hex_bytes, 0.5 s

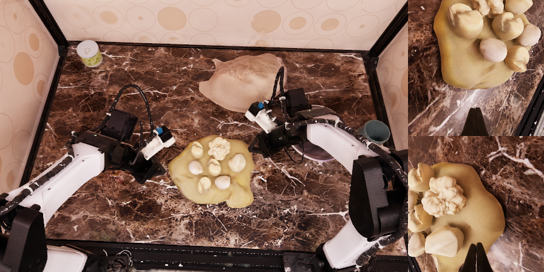R 145 798 329, -59 81 4, 68 47 56, 4. L -117 780 254, 57 82 2, 56 -37 -74, 1. Camera 866, 0 91 42, 100 0 0

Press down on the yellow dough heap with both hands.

7CB81488080080B802F8687E8329B76EB7D77CCFCA
